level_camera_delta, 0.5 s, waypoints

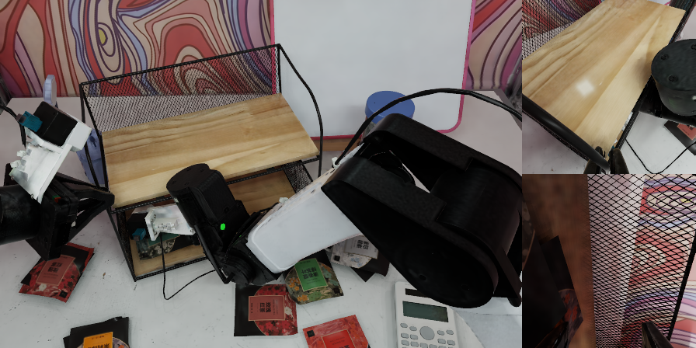R -113 520 477, -33 38 86, -13 -92 36, 51. L -197 384 340, 57 51 65, 75 -1 -66, 4. Camera 572, -1 71 70, 100 2 0

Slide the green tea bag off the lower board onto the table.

R509506482496499496501 L501500499501500501497
